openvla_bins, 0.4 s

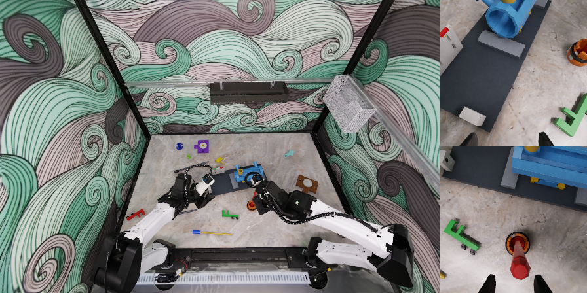R 165 228 775, -27 16 95, 89 -35 30, 33. L -52 225 856, 65 6 75, 59 57 -56, 53. Camera 905, -2 -64 -77

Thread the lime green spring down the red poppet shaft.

129 137 110 142 114 104 188 114 101 140 118 103 102 109
